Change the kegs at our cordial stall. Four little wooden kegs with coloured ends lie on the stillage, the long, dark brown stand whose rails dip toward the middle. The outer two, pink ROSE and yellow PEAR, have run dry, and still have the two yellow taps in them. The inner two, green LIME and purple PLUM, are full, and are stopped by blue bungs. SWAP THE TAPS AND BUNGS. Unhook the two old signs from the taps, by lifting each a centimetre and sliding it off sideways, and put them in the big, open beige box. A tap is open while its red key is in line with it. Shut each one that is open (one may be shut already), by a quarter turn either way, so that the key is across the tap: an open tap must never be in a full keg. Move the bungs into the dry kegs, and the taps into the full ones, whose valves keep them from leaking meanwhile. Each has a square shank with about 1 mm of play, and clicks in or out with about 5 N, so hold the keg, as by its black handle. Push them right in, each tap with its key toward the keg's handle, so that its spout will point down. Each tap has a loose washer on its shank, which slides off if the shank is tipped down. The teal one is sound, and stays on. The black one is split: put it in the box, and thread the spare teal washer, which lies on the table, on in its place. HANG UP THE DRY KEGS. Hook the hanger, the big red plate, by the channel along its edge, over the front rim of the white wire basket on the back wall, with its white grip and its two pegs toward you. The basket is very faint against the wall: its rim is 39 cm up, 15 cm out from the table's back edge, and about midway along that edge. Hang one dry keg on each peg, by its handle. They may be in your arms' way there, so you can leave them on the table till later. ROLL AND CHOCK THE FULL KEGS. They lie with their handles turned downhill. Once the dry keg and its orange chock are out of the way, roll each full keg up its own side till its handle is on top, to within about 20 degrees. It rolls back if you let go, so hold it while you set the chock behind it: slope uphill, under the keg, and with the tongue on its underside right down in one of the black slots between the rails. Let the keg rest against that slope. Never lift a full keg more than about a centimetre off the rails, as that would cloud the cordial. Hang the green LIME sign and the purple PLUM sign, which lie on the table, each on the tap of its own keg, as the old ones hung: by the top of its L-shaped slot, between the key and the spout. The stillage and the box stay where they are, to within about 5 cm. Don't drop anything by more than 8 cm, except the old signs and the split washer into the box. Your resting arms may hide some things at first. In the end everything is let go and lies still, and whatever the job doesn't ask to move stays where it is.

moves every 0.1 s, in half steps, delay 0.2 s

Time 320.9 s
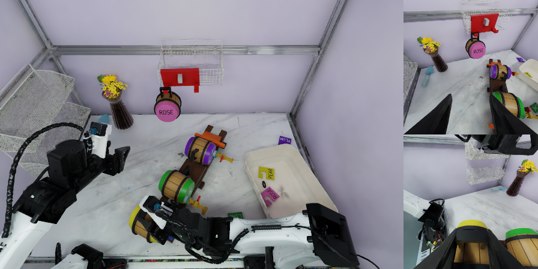C550 R459664309414527544545500589044 L439638353529541587595499469064

L509516501495506504500
L507514502494506502500
L507512502494504502500
L504508501
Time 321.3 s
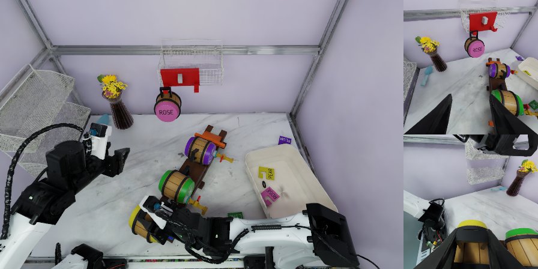C550 R459664309414527544545500589044 L439639352530542586594500467064

hold
hold
hold
hold
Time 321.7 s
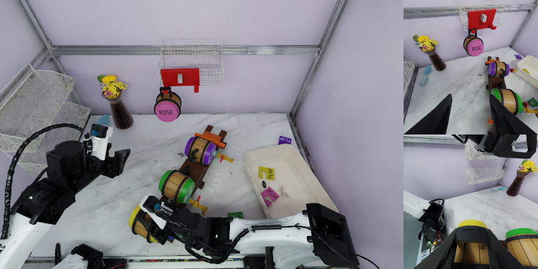C550 R459664309414527544545500589044 L439640352531543585594499466064

hold
L501496502
L498496501
L498496501
L498494501
L500494500
L500494500
L500494500
L500494500
L500494500
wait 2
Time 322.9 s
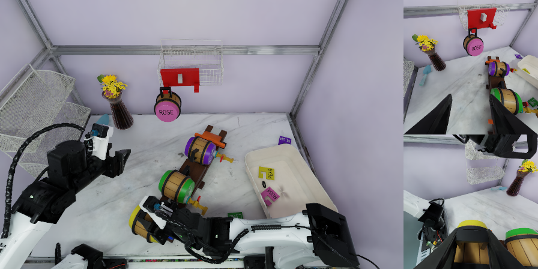C550 R459664309414527544545500589044 L439640352531543585594500466064

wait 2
R502508499
R502518499
R501524497502502499490
R501530497
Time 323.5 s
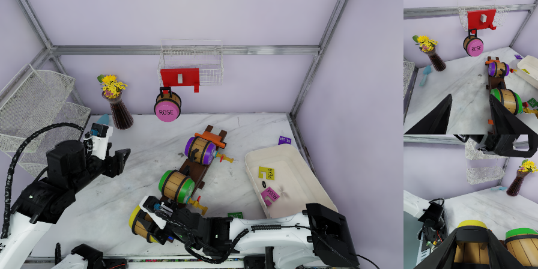C550 R459664309414527544545500589044 L439639352531543585594499466064

R504532499
R506532500
R506528500
R506528500
